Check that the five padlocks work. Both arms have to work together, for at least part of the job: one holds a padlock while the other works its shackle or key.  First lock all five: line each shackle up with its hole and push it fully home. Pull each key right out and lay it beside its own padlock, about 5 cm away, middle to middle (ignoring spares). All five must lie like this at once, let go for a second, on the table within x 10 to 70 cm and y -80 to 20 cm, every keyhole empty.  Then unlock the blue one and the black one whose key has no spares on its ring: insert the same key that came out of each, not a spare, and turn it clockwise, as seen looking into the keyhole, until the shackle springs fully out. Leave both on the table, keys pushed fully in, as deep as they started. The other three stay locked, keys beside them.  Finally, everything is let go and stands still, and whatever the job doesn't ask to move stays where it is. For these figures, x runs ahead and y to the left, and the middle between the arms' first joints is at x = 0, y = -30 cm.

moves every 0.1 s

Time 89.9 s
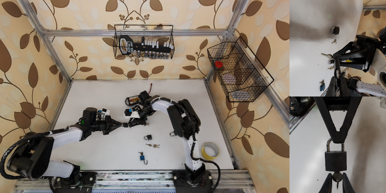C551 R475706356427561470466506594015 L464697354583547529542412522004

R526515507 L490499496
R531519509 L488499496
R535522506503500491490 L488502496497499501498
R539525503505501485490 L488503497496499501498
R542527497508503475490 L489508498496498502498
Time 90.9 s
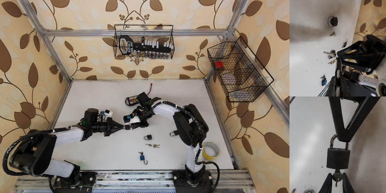C551 R480706353443581486465492593015 L467699350587544520541410517004

R519539481498503474490 L491547517499489513498
R508535481496502482490 L491546520501487514498
R500534480494501488490 L488543521501486514498
R492533479493500492490 L485540521501485514498
R487529479493499496490 L483533521501485514498
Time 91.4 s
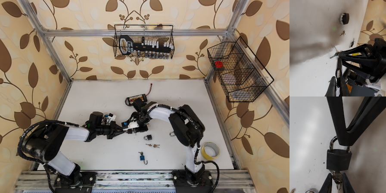C551 R482716351459591492468494595015 L469709349586547517545412517004

R483524479492498498490 L484526522502485512498
R481518478492497500490 L485519523503486511498
R478515477492497501490 L486515523503486510498
R478511477492497501490 L487512524504487509498
R477510476491496502490 L488511524504487509498
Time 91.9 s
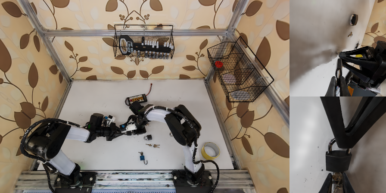C551 R481720351463593494470494595015 L468713348584551518547414520004

R478507476491496503490 L489509524505488508498
R479507476490495504490 L489508524505488508498
R479506476490495504490 L489508524505488508498
R479506476490494504490 L490508524505488508498
R479506476490494504490 L490508524505488508498
R479506476490494504490 L490508524505488507498
R479506476490494504490 L490508524505488507498
R479506476490494504490 L490508524505488507498
R479506476490494504490 L490507524505489507498
R480506476490494504490 L490507524505489507498
R480505476490494504490 L490507524505489507498
R479505476490494505490 L490507524505489507498
R479506476490494505490 L490507524505489507498
R500500500500500500490 L500500500500500500498
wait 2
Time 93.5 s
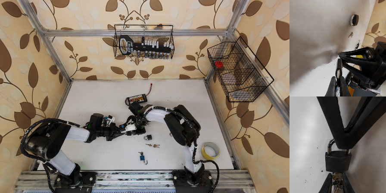C551 R481720351464593495471494596015 L468713348584551518548415520004

R499501499 L499501502
R499501499 L499501502
R499501498 L499501502
R499501498 L499501502
R499501499 L499501502
R499501498 L499501502
L499501501
R498499500498499502490 L498499502
R497496500497499504490 L498496503500498500498
R495491502494498509490 L497491505500497500498
R493487504492498513490 L496487506500496500498
R491483505490498516490 L495483508501495499498
R489480506490497517490 L494481509501495499498
R488479507490496518490 L494481510501495498498
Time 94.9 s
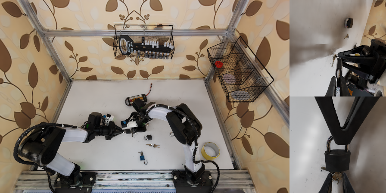C551 R480717352452587488472498596015 L467708350583550522547414520004

R488479506490496519490 L495482509500495498498
R488480505488496519490 L495483508499495499498
R486480504487495520490 L494484508498495499498
R485479505487495521490 L493483509498495499498
R485477505487496522490 L493483509498495498498
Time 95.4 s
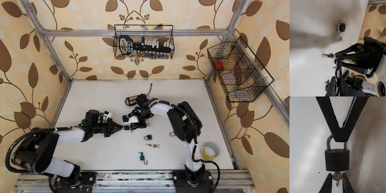C551 R477712355440577479469501595015 L465702352583549526544413521004

R487479504487496521490 L495484507499496498498
R488480503488497519490 L496486506499496499498
R490484501490497515490 L497490505
R491486500492498512490 L498493504
R492488501493498510490 L499495504
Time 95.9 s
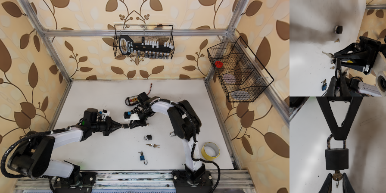C551 R476709356433569474467504594015 L464699353583549528543413524004

R493489501494499509490 L499496504
R493489501494499509490 L499496504
R493489501494499509490 L499496504
R493490500495498509490 L499496503
R494491499495498507490 L500497502
